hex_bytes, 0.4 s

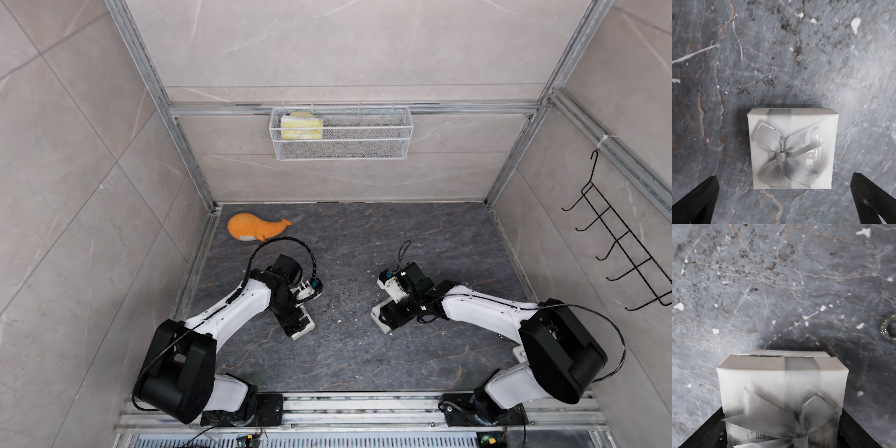R 163 849 366, -35 91 21, 80 18 57, 72. L -127 828 351, 16 98 11, 55 0 -84, 94. Camera 901, 0 76 64, 100 0 0

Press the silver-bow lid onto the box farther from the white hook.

8147BD84B7487357C7438800800800800800800000
